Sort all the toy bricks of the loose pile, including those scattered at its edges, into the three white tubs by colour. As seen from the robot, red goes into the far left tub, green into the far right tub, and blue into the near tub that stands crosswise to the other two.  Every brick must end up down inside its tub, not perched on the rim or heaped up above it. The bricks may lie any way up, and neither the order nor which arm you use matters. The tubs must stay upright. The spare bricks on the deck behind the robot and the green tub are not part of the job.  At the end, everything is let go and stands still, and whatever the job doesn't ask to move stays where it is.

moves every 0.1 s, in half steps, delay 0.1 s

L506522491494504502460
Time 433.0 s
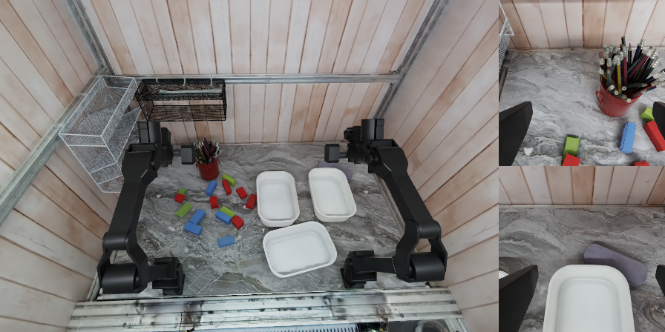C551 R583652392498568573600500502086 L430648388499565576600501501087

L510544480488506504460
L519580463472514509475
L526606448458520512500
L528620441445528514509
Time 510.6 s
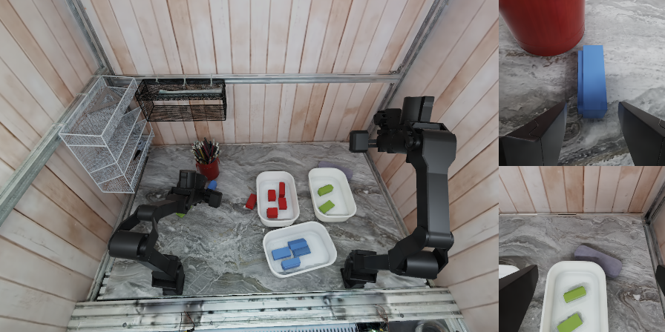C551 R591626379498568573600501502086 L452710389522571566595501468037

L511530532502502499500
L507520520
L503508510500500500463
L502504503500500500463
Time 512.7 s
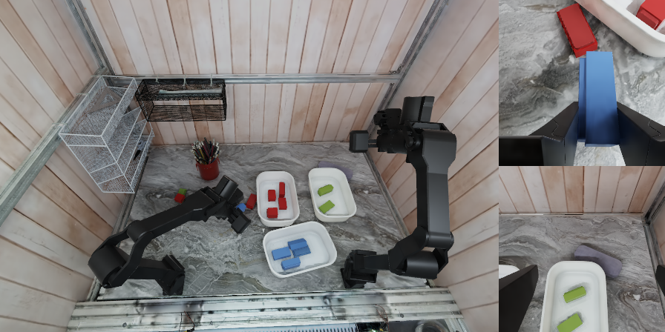C551 R591626379498568573600501502086 L486697355532587537566508426019

L596460404495546526490
L594464406498544527490
L594466408502544526490
L588506431503534520490
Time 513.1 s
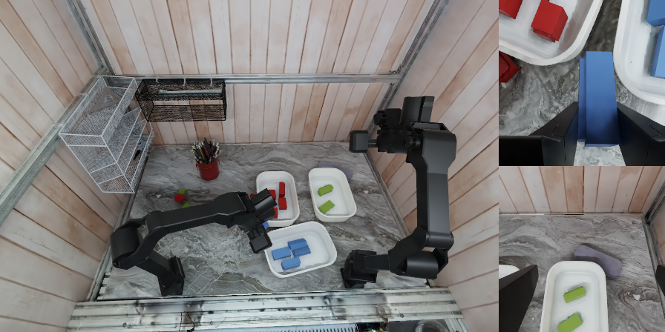C551 R591626379498568573600501502086 L506690336525594525537515408019

L579544452503524518490
L557578486503510513490
L540590507503502508490
L522572516501496502490
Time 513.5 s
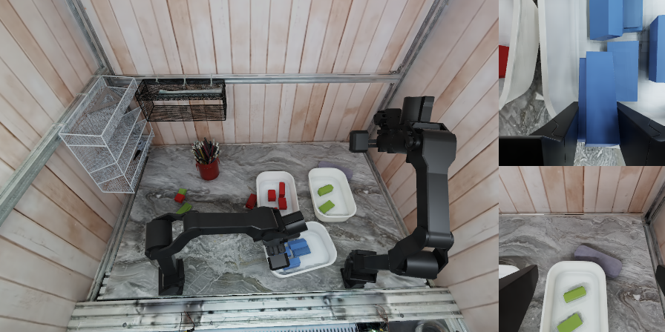C551 R591626379498568573600501502086 L520700328517596524522520404019

L511546512
L505520506500498500515
L501510502500500500515
L500502500500500500514
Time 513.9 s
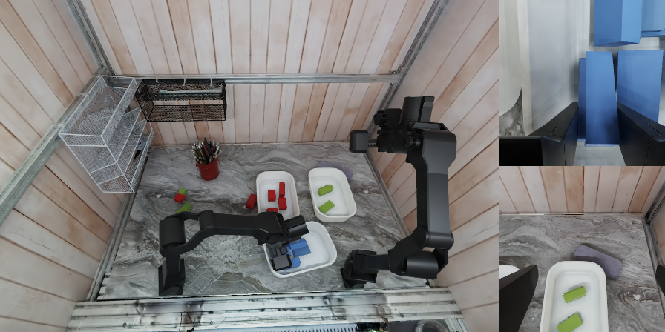C551 R591626379498568573600501502086 L522708330516596525523521405028

hold
hold
hold
hold
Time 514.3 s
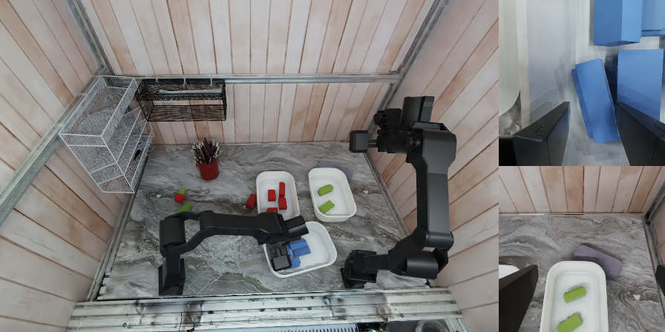C551 R591626379498568573600501502086 L522709330516595525523521405032

hold
L497474500
L496448501
L465426519498494501500
L428424535496488505500
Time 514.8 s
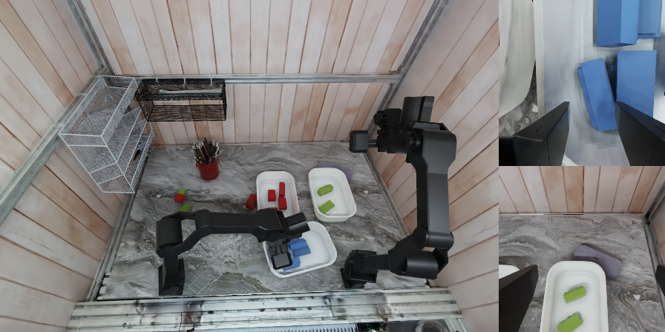C551 R591626379498568573600501502086 L520702331516596525524521405032

L400448551495480506513
L387474556492476506513
L378500561490472507505
L376508562488470507500
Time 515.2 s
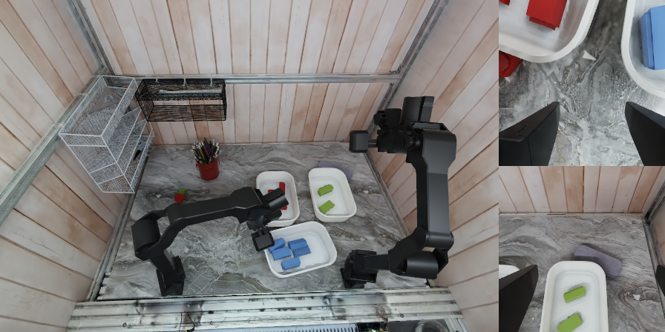C551 R591626379498568573600501502086 L500693341508597523537518409046

L378514561486466505500
L378514561486462505500
L376514559487460503500
L379514559486460501500
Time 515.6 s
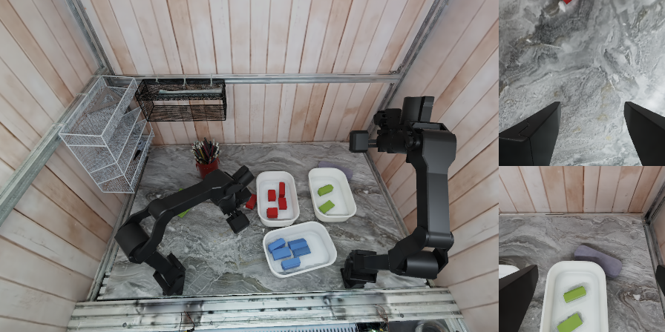C551 R591626379498568573600501502086 L475695354500599515558512419046

L379514559486458498500
L380514561488456497500
L379512562489458496500
L379512562490460493500
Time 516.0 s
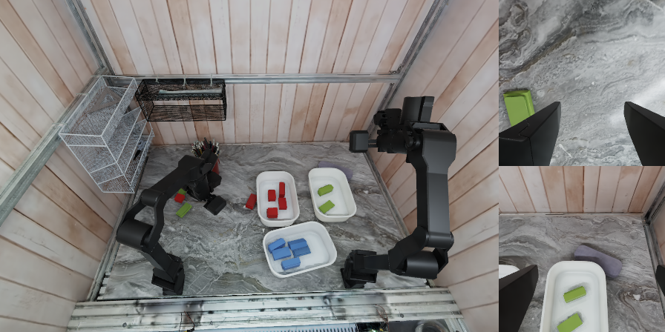C551 R591626379498568573600501502086 L451698366498600505580505440046

L380512561492462493500
L382512560492464493500
L411510545495474496500
L437506533498482497500
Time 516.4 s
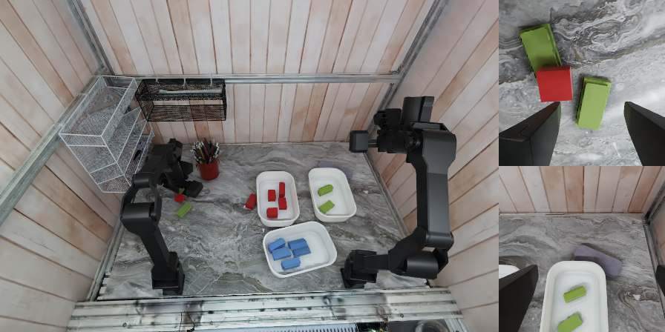C551 R591626379498568573600501502086 L427701378502600499593498462046

L474504515499492498500
L492500506
hold
hold
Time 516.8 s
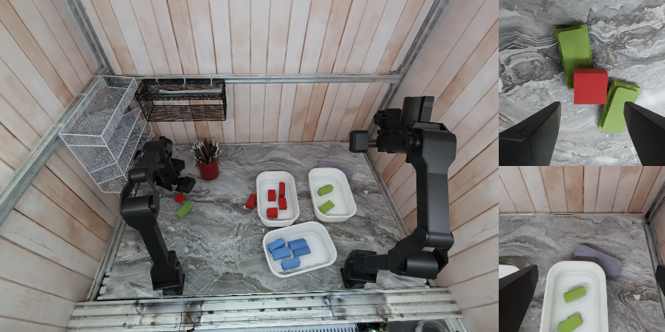C551 R591626379498568573600501502086 L422702381503600498595497468046

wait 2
L500516500
L500532500502502503500
L502550499
L502558499501502504500
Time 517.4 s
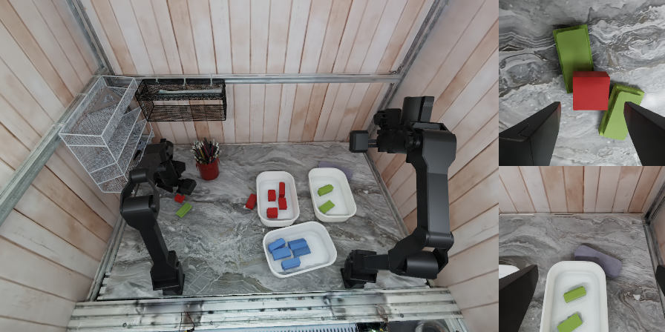C551 R591626379498568573600501502086 L422706381502600499594498467046

L502544499
L502530499
L501514502501500502460
L499508498500500500460
